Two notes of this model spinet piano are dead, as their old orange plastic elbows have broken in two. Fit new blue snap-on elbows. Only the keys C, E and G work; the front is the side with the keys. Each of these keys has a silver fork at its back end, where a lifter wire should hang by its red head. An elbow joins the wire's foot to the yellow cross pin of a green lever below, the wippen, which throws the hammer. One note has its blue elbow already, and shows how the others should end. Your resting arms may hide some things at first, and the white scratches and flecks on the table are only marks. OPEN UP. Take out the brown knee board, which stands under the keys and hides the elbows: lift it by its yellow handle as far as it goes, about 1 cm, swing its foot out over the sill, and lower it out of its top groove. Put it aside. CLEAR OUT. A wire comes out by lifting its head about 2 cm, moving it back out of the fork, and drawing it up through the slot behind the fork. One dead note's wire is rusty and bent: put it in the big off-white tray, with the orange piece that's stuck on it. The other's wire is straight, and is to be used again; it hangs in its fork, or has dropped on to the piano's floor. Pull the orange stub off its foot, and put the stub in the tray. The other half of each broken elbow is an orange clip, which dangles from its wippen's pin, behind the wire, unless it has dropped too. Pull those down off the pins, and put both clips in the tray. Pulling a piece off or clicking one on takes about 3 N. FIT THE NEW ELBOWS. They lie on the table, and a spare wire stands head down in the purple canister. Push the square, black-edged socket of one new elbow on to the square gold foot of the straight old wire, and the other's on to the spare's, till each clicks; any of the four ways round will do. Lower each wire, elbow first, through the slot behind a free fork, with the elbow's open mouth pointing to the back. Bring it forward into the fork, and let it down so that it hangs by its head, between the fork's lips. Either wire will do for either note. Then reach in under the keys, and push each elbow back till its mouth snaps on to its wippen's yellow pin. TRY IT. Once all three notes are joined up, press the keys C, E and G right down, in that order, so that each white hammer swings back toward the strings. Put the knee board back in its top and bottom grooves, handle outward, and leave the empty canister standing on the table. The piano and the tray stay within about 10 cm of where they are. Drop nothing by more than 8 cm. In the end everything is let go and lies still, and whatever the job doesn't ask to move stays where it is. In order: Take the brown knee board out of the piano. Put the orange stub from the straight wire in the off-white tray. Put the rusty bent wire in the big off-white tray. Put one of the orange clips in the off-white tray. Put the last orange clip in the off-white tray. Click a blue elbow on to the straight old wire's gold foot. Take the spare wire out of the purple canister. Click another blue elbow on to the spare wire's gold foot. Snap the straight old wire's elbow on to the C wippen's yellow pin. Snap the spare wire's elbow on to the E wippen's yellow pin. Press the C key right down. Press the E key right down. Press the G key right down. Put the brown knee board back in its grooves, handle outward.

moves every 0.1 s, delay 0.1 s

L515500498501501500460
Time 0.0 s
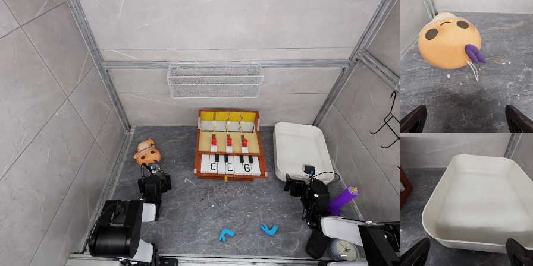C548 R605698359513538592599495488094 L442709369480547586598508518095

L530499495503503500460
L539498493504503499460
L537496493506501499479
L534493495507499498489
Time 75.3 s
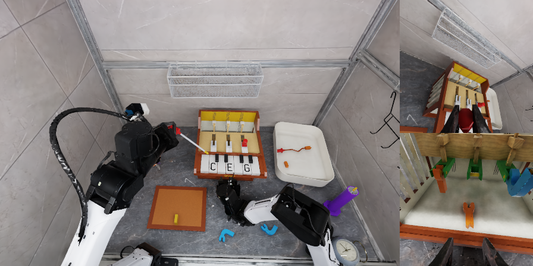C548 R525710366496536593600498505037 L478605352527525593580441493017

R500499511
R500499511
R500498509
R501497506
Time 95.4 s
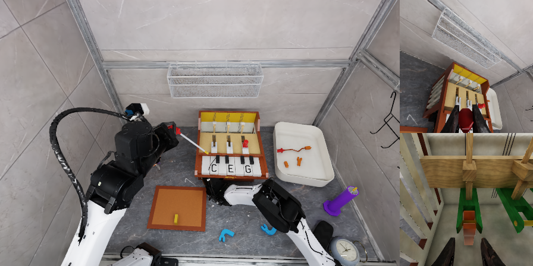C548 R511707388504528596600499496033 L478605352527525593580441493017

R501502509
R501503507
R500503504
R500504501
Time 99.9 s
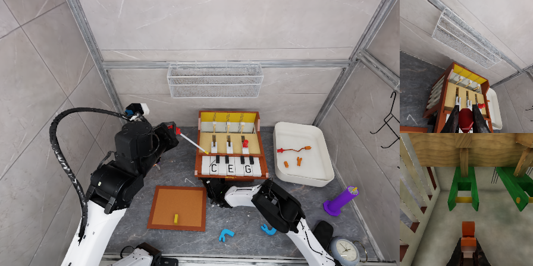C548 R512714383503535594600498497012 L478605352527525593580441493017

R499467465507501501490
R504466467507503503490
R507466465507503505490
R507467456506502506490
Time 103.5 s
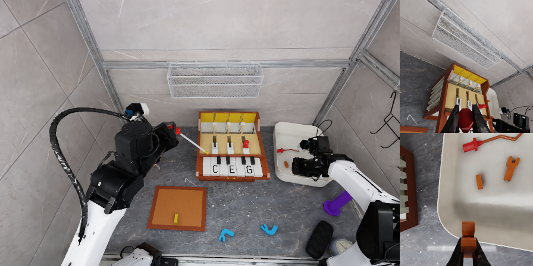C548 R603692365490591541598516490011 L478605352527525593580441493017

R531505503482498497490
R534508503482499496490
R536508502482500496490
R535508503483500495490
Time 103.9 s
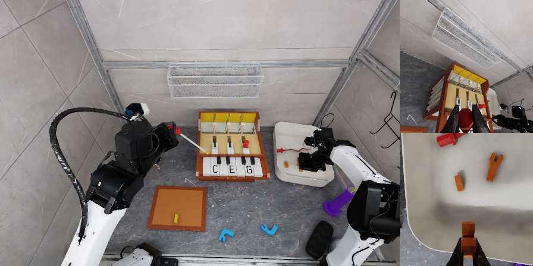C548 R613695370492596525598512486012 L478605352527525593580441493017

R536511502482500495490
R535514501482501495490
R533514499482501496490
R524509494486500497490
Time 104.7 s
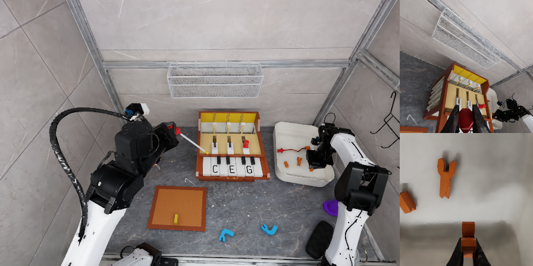C548 R630706375499600502598502479012 L478605352527525593580441493017

R503514495497498499490
R503514495497498499490
R503513495497498500490
R503511496497498500490
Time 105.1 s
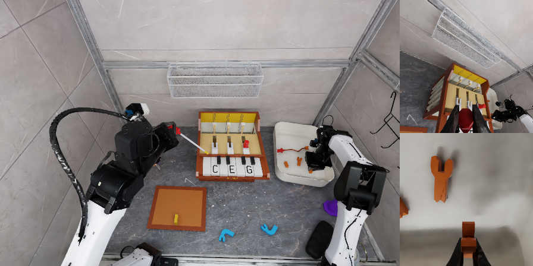C548 R630710375499600501598501479012 L478605352527525593580441493017

R503511496497498500490
R503511495497498500490
R503508494497498500490
R502505494497498500490
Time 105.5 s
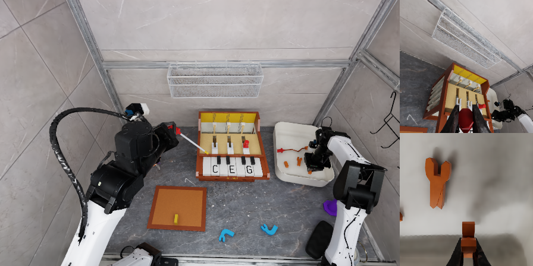C548 R630712376499600501598501479012 L478605352527525593580441493017

R502503494497498500490
R502502494497498500490
R502502494497498500490
R502502494497498500490
R501501494
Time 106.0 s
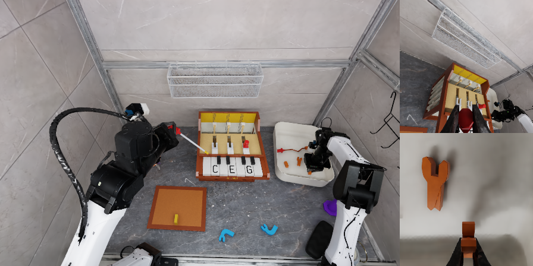C548 R631713376499600500598501480012 L478605352527525593580441493017

R501500495
R500499496
R499499498
R499499499
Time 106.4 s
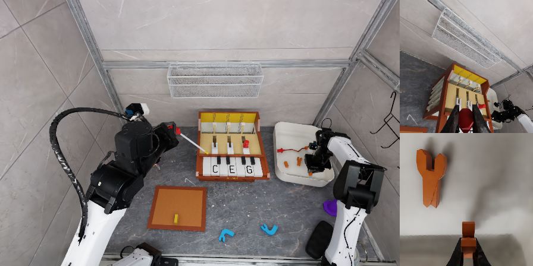C548 R631714374499600498598500481012 L478605352527525593580441493017

hold
hold
hold
R500499501501500499524
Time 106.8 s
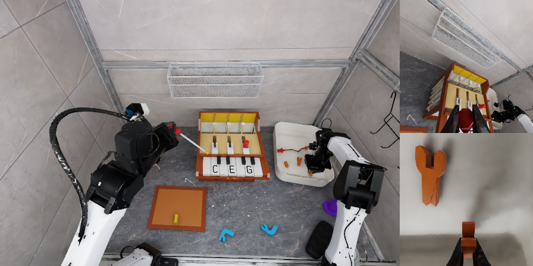C548 R631714374499600498598500481012 L478605352527525593580441493017

R500500501501500500524
R500500501501500500519
hold
hold
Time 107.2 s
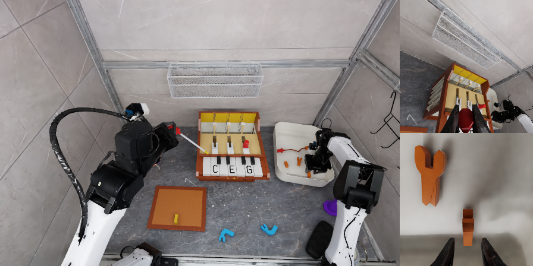C548 R631714374500600498598500481034 L478605352527525593580441493017

hold
R496477497
R493453494
R484438484499503500500
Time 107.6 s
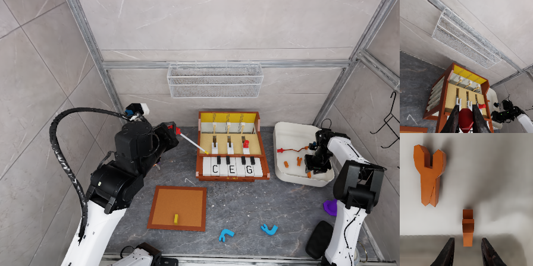C548 R631713374499600497598500481034 L478605352527525593580441493017

R477428476500506500500
R469442465498509501500
R465460460496511502500
R465479457493512503500
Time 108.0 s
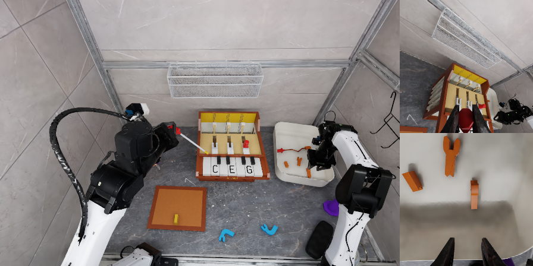C548 R625697368499600497597500477034 L478605352527525593580441493017

R476491468493510503500
R476493471495511503500
R473492471497512503500
R467490465497512503500
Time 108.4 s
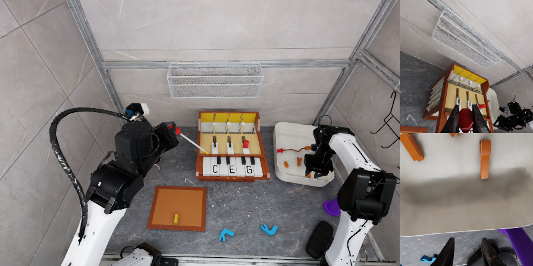C548 R618696358497599488595499469034 L478605352527525593580441493017

R474487478500510502500
R474489479500510502500
R473493476499511503500
R468496467497512504500
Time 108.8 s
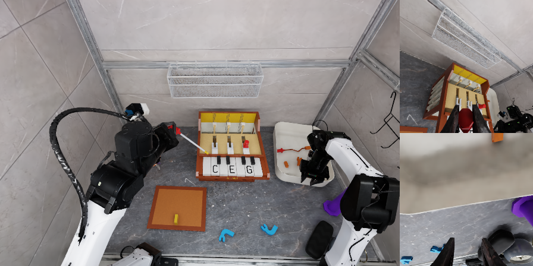C548 R609695349494599484592499461034 L478605352527525593580441493017

R474494477499509503500
R474494479500510503500
R473496478500511503500
R467499470498512504500
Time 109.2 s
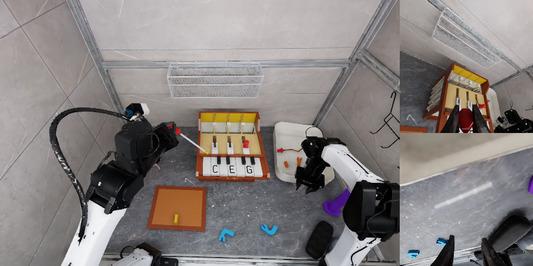C548 R602696340491598481589499454034 L478605352527525593580441493017

R474496478499509503500
R474497479499510503500
R473499477499511503500
R467501470498512504500
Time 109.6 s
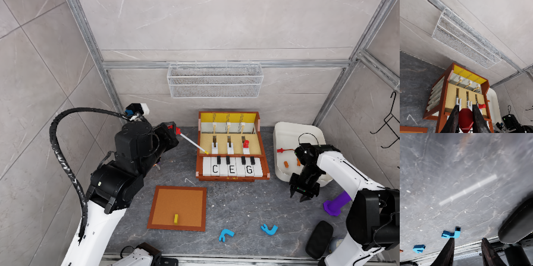C548 R594697332487597478585499447034 L478605352527525593580441493017

R474498478499509504500
R474498480499510504500
R473501478499511504500
R470504472497511504500
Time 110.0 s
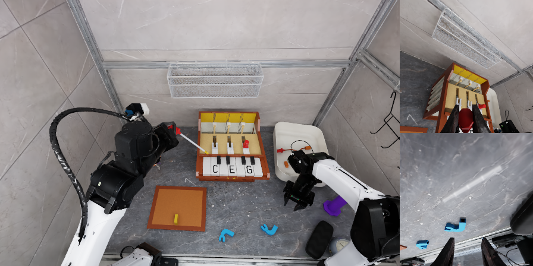C548 R586699324484596477581500441034 L478605352527525593580441493017

R474501478498509504500
R480504486499508503500
R486508491500507502500
R488511491500506502500
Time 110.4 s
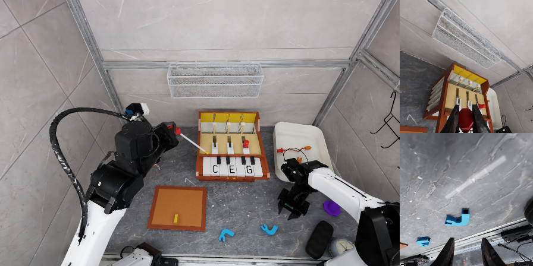C548 R579702317480595475577499437034 L478605352527525593580441493017

R489509493501504502500
R490506496502504502500
R491503497502503502500
R492503497502503502500
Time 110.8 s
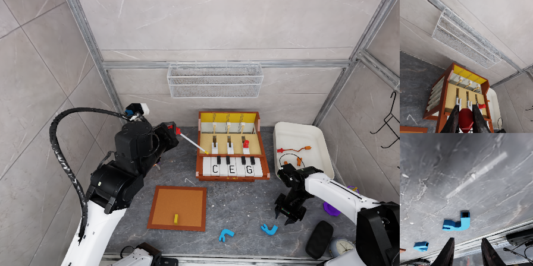C548 R576706315479594474575499434034 L478605352527525593580441493017

R492502496501502502500
R493502496
R493502496
R495500497
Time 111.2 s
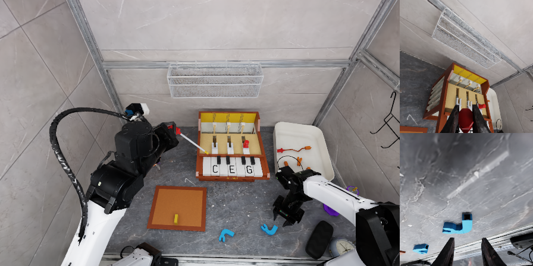C548 R575709314478594475575499434034 L478605352527525593580441493017

R496498497
R496496499
R497496498
R497496498
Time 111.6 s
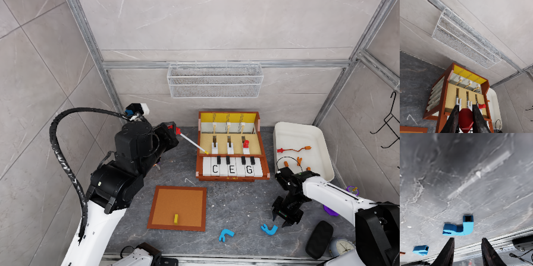C548 R575709314478594475575500433034 L478605352527525593580441493017

R497495497
R498496497
R499497497
R500499497
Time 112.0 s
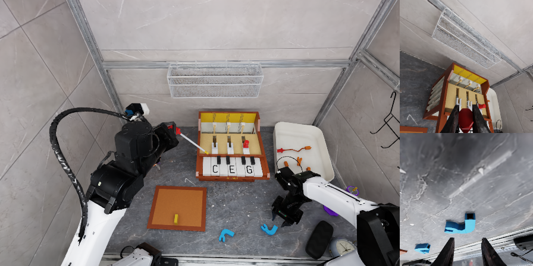C548 R574708314477594477574501433034 L478605352527525593580441493017

R501500497
R501500498
hold
hold
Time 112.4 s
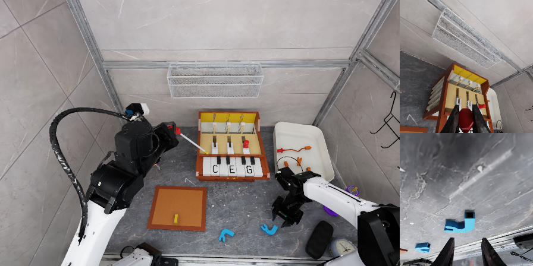C548 R574708313477594476574501433034 L478605352527525593580441493017

hold
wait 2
R500508499500498500500
R499514498501496500500
R499516498501496500500
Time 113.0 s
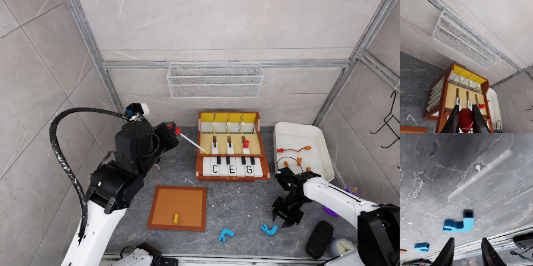C548 R574709313477594475574500433034 L478605352527525593580441493017

R498516501501496500500
R497515504502497500500
R497516503
R498512503
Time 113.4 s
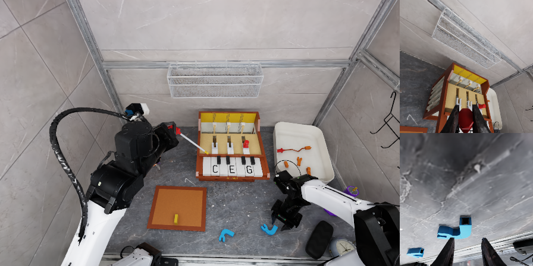C548 R574712311478594474576500435034 L478605352527525593580441493017

R498511503
R497511504
R497514502
R498514501
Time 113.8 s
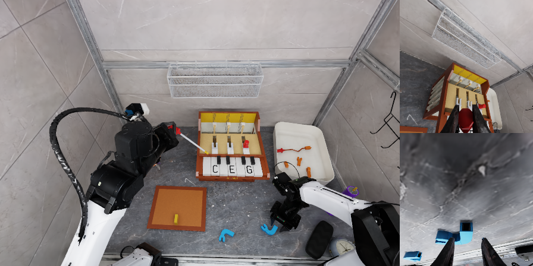C548 R573715311478594475577501436034 L478605352527525593580441493017

R498511502
R499507503
R499505504
R499505503
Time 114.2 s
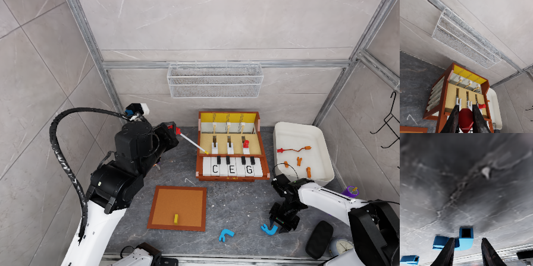C548 R573717310478594475577501436034 L478605352527525593580441493017

R499505503
R500505503
R500504502
R500502501
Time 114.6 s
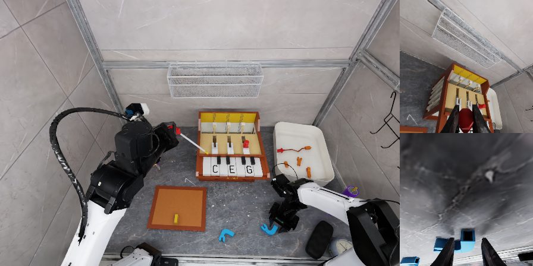C548 R572717311478594475577501436034 L478605352527525593580441493017

hold
hold
hold
R500500500500500500466 L504502502497497494490
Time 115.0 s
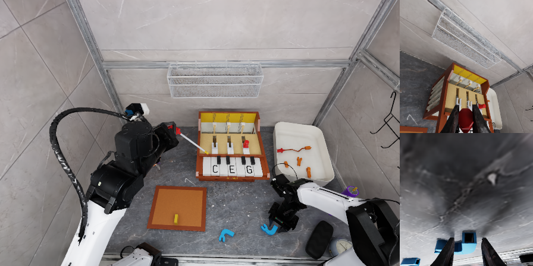C548 R572718311478594475577501436034 L478605352527525593580441493017

R500500500500500500466 L508504505493493489490
R500500500500500500486 L510506507490490484490
R500500500500500500486 L508505507489488481490
R504486499501499499486 L503506506489487482490
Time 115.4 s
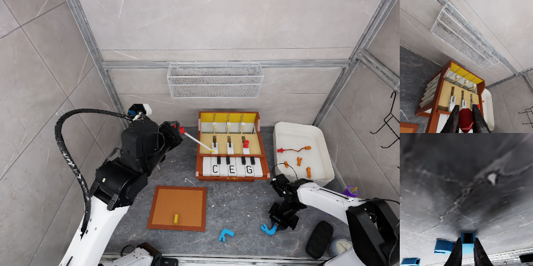C548 R572718311478594475577501436015 L481606353527528592574433499017

R507471499503498498490 L502508505490487484490
R510457500504498497490 L501504502491488485490
R512449511510495494490 L502503503491488484490
R515449518514491490490 L503505505490487483490
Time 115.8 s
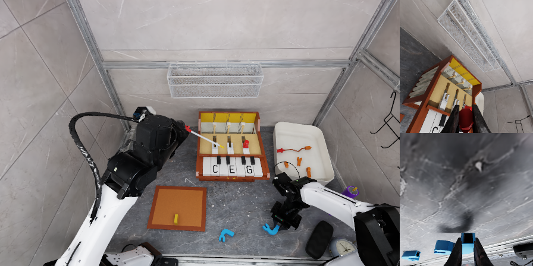C548 R573711311480595477577501436015 L484608356522533592562423513017

R514465513511492490490 L502507503491490487490
R516467513511491488490 L503508503490489486490
R517465516513489487490 L503507503490489485490
R514468516512491490490 L502505502492491488490
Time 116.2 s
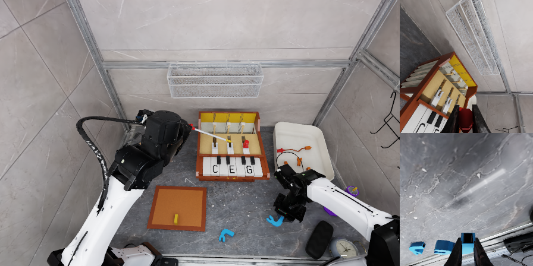C548 R576701315490599486581501442015 L487609358520538590548416525017

R514463520516490489490 L503508502491490487490
R516461520517489487490 L504509502489489486490
R513467517514491489490 L504506501492491488490
R514462521516491488490 L504508503491490487490
